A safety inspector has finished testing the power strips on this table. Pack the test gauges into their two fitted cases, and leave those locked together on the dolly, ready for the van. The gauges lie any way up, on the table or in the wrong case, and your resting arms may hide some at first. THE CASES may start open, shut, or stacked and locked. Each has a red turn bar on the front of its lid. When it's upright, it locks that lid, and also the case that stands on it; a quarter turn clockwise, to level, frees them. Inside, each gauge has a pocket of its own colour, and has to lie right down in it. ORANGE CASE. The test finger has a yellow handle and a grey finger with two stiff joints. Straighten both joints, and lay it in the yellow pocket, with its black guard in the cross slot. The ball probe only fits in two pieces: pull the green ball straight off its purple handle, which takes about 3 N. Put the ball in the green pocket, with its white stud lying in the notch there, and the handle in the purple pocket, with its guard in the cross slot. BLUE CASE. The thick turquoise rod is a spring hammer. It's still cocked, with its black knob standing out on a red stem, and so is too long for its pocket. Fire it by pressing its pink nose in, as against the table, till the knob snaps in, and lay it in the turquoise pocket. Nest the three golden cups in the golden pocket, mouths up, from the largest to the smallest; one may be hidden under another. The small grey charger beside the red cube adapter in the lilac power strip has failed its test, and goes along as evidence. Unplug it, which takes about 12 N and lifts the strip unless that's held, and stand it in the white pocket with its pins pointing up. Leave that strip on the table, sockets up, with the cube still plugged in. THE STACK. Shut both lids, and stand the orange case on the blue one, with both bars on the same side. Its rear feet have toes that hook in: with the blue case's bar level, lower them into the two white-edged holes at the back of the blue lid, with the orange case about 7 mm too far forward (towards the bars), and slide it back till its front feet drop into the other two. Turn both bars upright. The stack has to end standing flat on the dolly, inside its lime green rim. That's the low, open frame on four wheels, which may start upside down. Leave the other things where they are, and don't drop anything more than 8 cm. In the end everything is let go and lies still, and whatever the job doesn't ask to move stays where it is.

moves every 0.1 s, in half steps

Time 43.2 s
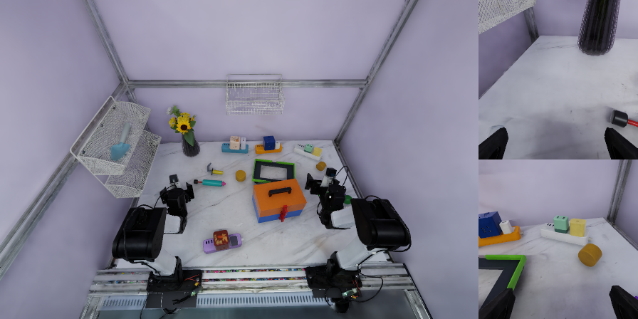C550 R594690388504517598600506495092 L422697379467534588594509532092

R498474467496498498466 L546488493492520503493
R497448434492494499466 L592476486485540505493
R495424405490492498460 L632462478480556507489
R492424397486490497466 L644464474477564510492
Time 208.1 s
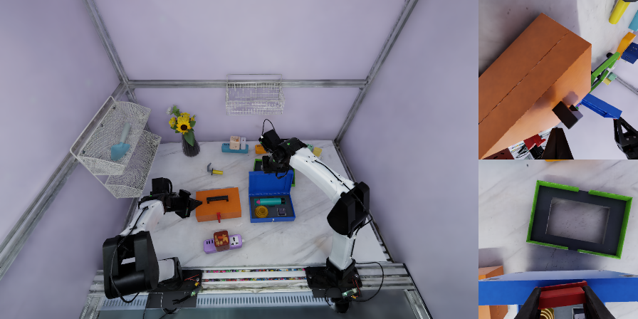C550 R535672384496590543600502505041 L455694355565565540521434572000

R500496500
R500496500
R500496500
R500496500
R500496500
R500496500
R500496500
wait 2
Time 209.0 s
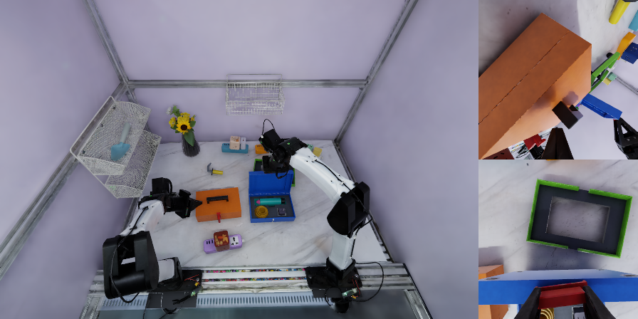C550 R535672384496590543600502505041 L455694355565565540521434572000

hold
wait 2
R502494473
R504490443
R507490447
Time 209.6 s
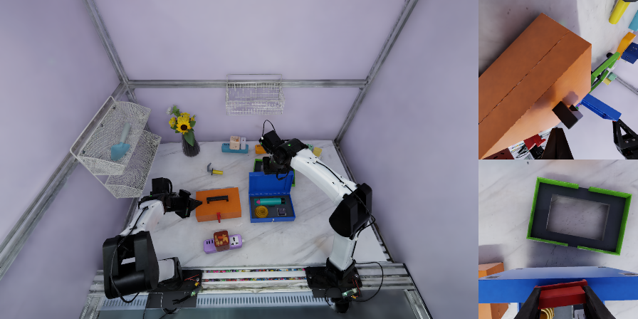C550 R535671381496590543600502506041 L455694355565565540521434572000

R508492428
R508500421
R509508437
R506512431
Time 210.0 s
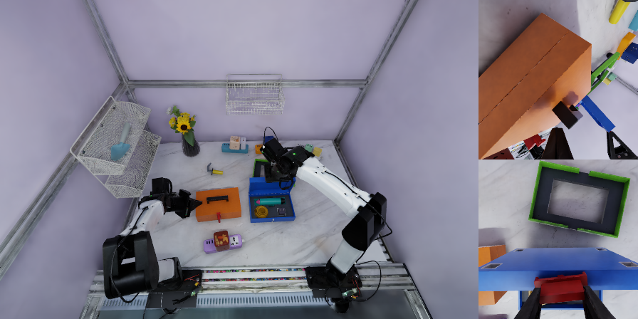C550 R535669370495590544600502507041 L455694355565565540521434572000

R508522428
R508524438
R506530431
R507538429
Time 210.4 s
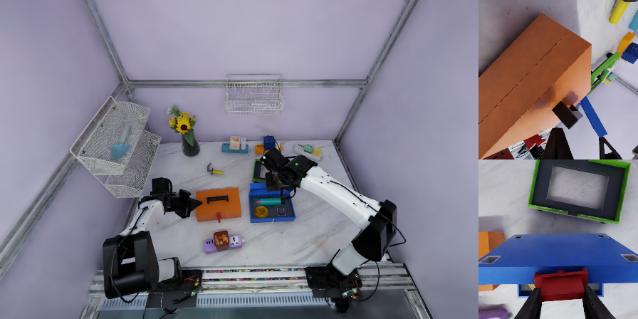C550 R536670361495589545600502507041 L455694355565565540521434572000

R507536440
R507546436
R506554438
R507550447
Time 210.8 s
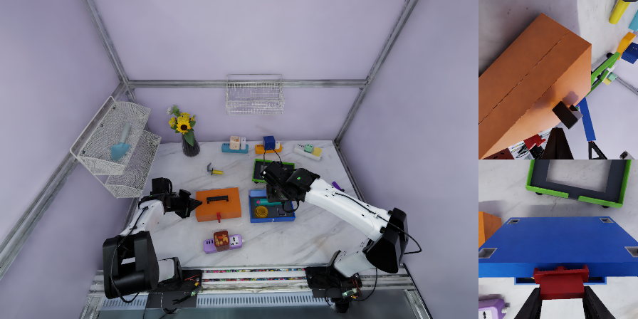C550 R536675351495589545600502507040 L455694355565565540521434572000

R505562446
R505568450
R505562457
R506570459
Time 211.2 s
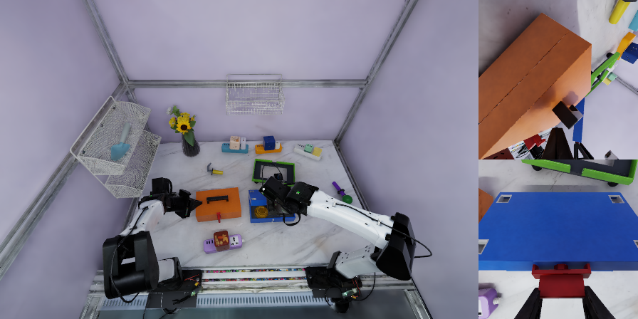C550 R537681343495590543600501508040 L455694355565565540521434572000

R504576465502506501500
R505566472502506501500
R505568478503506499500
R503562486504508500500
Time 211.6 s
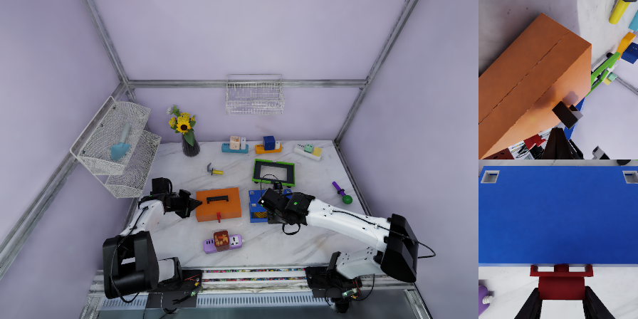C550 R537690338495590543600502508040 L455694355565565540521434572000

R504566484504506500500
R505562489504506500500
R504554495504504500500
R505548498
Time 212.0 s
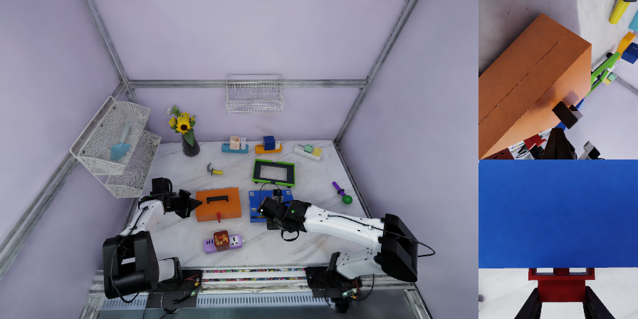C550 R537697336495590543600502507040 L455694355565565540521434572000

R504542500
R504538500
R504538500
R504540500
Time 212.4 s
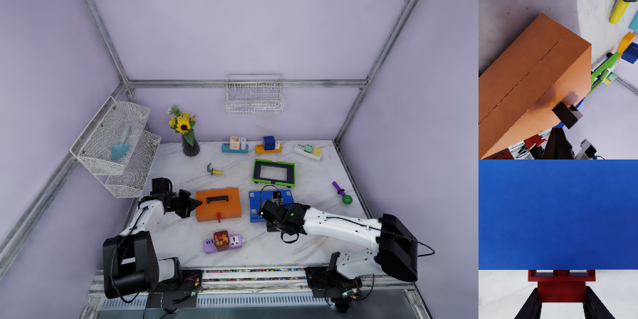C550 R537700335495590544600502507040 L455694355565565540521434572000

R504542502
R504542502
R506536502
R506528502
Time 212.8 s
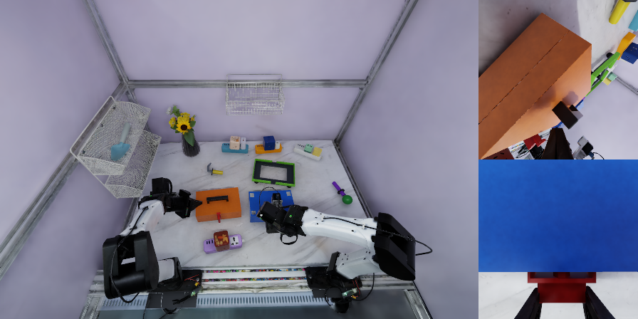C550 R537703335495590544600502507040 L455694355565565540521434572000

R506524502
R506522500
R506522500
R506522502
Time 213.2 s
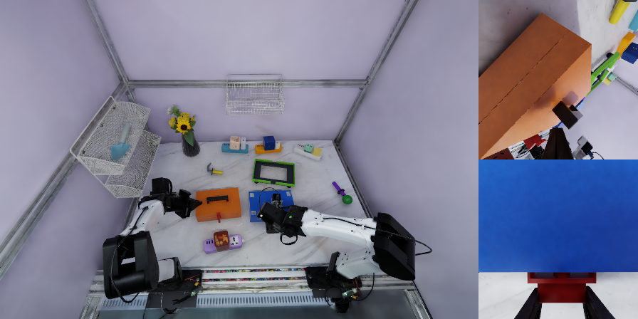C550 R537703335495590544600503507040 L455694355565565540521434572000

R506520500
R506514500
R507512499
R508512497
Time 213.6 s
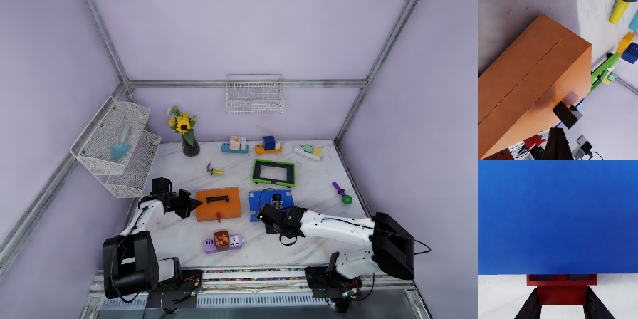C550 R536704336495589546600503505040 L455694355565565540521434572000

R508512497
R509510495
R507504494
R507502492
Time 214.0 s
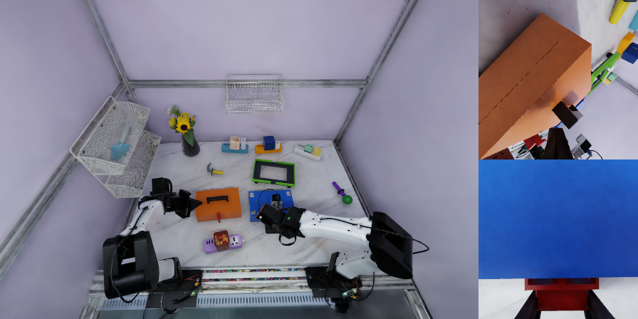C550 R536705336495588547600502505040 L455694355565565540521434572000

R507502492
R507502492
R507502492
R505502493
R502502494
R502502494
R504502495
R504502495
R502502494
R502500494
R502500494
R504502495
R504502495
R504500495
R504500495498500499516
R503500497498500499516
R496496505504502502509
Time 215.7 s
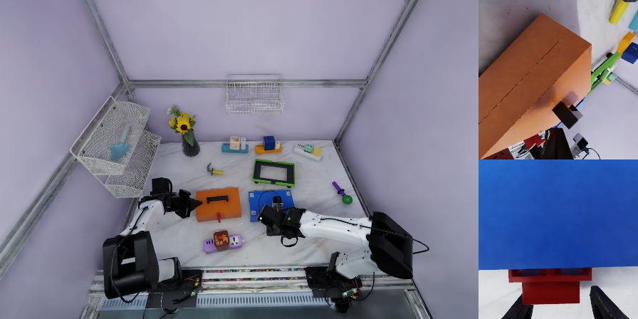C550 R539707333498591542600499506055 L455694355565565540521434572000

R488490514509502506500
R484488517510502508500
R487488516509502506500
R489480511509502506500
R490472504507502505500
R490444492507502505500
